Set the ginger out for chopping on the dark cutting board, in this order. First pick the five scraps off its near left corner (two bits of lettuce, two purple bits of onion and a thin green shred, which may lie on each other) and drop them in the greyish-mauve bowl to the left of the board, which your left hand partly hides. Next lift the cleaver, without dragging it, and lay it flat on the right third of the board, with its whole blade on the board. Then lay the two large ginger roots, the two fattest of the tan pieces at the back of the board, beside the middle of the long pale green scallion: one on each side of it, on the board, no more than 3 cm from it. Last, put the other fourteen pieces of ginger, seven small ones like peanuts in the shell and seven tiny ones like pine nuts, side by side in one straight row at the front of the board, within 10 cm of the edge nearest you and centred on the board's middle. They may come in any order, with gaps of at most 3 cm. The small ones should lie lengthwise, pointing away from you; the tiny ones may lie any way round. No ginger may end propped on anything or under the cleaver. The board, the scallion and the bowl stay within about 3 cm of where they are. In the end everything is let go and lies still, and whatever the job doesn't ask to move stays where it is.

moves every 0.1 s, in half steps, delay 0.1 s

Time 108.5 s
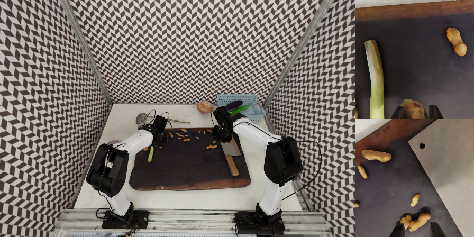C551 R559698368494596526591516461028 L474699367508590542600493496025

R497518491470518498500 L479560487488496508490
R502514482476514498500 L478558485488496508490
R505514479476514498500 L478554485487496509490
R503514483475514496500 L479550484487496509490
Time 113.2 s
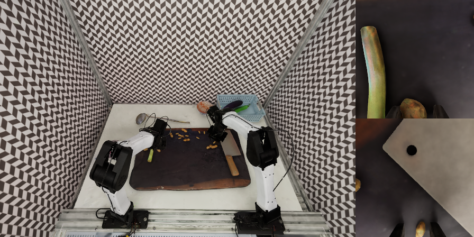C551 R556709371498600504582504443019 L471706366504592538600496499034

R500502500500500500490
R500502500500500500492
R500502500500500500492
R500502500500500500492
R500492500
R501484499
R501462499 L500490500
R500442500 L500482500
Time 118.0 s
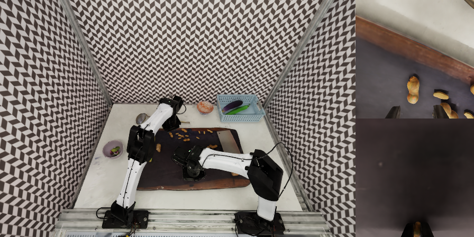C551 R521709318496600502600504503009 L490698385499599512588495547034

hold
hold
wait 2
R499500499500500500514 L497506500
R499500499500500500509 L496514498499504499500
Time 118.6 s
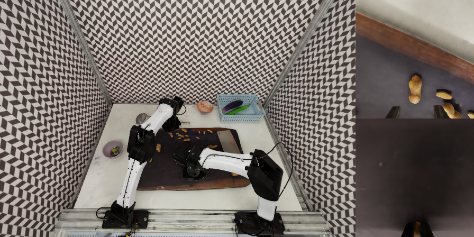C551 R522709318496600502600503503010 L490698384499599510588496547034

R499500499499500501507 L496522498
L496522504500506497500
R500492497 L500522511503506497500
R500482497 L500524514504504496500
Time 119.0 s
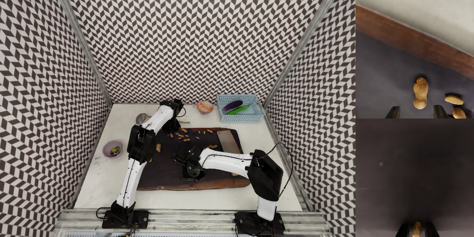C551 R521709318497600503600503504018 L489702383498600507589498545034

R501482499 L501520513506504497500
R501474499 L500516511
R500466497 L501508513
R500460497 L500504514
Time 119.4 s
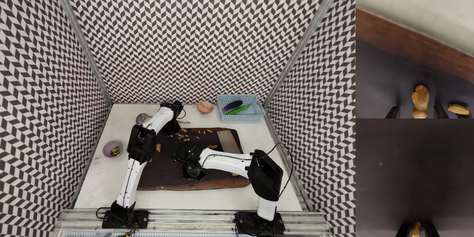C551 R522709318497600502600503504018 L489705383499600507590498544034

R496454501 L498504513
R494452503 L498504510
R494450503 L497506508
R496450501 L497506508
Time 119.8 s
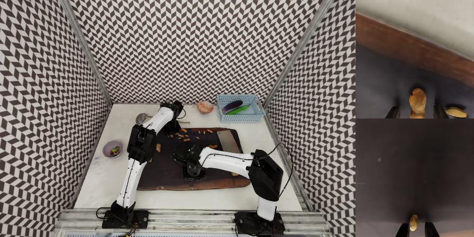C551 R522707317498600501600502504018 L490706383499600508590497544034

R496454501 L497504508
R496462501 L498502510
R496468501 L497502508
R494470503 L497502508
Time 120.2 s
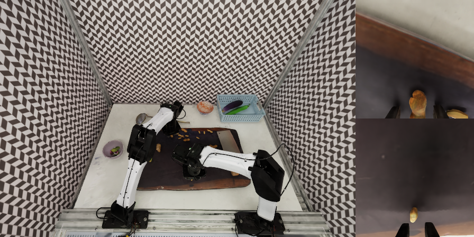C551 R522704317499600501600501504018 L490706383499600508590497544034

R494470503503500506500 L497502508
R493470501503500506500 L497500508
R494474503503500506500 L498498507
R496482501 L498498507
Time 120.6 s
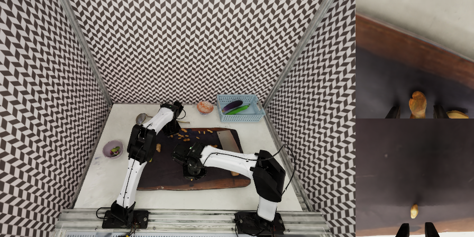C551 R522702318497600502600503504018 L490707383499600508590497544034

R499494499 L500498506
L500498506
L500500506
L498500504
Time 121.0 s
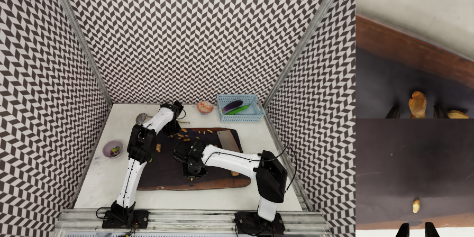C551 R522700318496600502600504504018 L490707383499600508590497543034

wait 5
L497500503500498500467
L497500503500498500467
L499500501500498500486
L499500499497500500488
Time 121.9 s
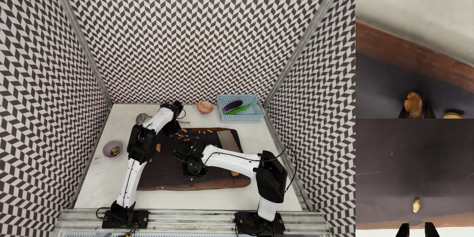C551 R522700317496600502600504504018 L490707384500600510590496543014

L499500496497500500488
L499500496497500500488
R515496519501490501514 L499490496
R530490538503478503514 L499482496
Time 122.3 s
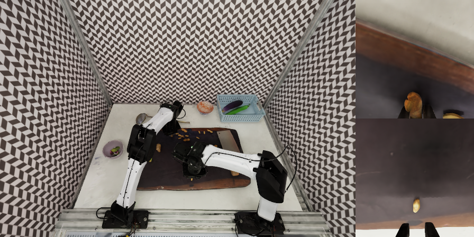C551 R522700317496600502600504504021 L490707384500600510590496543014

R548486557504472504508 L499468496
R560482570504470504500 L500456500
R561482571504466504500 L500450500
R544486550504470504500 L499460499
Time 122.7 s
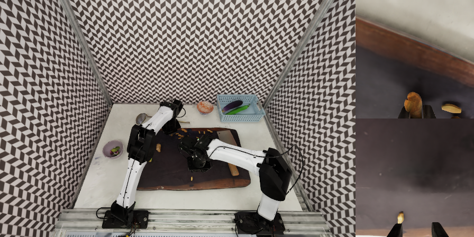C551 R528699327494600503599505513031 L490703384500600509590496543014

R542488548504468504500 L503470480499504501490
R545486554504468504500 L508476465497508503490
R550486565505466506500 L513472452499510501490
R538488552504474504500 L512462464501508499490
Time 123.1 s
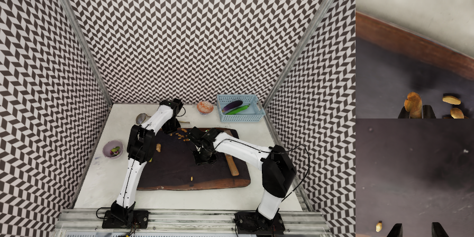C551 R536698335493600503597506525031 L489702382499600506590498543014

R531486553507472504500 L527446453507512496490
R528486559508468506500 L534442440510514496490
R535488569507466504500 L539448419507516496490
R531494559504474504500 L537452443509514495490
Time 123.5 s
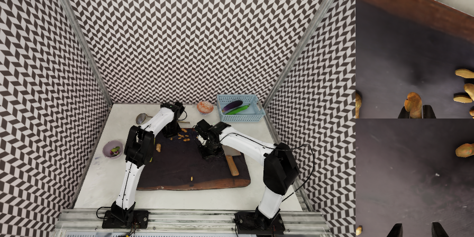C551 R542696344491599505593507536032 L490700373498600504592501538013

R526502557503472503500 L536458447511512495490
R525508556501470501500 L534466443510510493490
R529508566501466501500 L535468423507512496490
R525506550501474501500 L534466446509510495490
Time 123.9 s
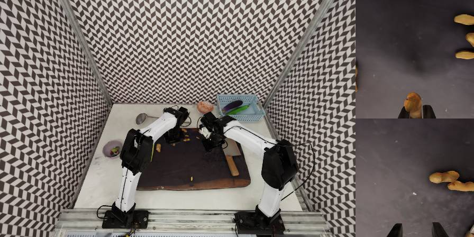C551 R547695355489599507588507547032 L494697362498600504595501531013

R522508550501474501500 L536466447510508493490
R520510553501470501500 L532474440510508493490
R519510567503468503500 L532478423509510495490
R520512550500476503500 L532476443509508495490
